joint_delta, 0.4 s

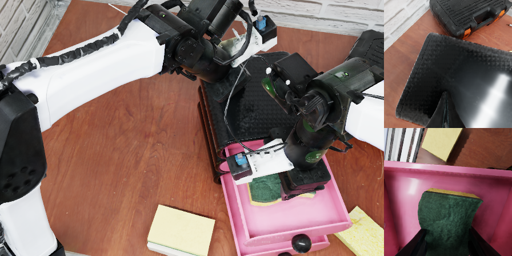R joints 43 95 81 -74 -9 -72, 208 -80 152, -9 14 -99, 91 42 -2, 53. L joints -33 101 88 -40 12 16, 368 16 201, 37 -50 -79, -80 -60 0, 0. Camera -101 24 766, 53 9 -84, 18 -98 1

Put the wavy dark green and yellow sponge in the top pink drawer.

R500491485517503499529 L500510502483497500500
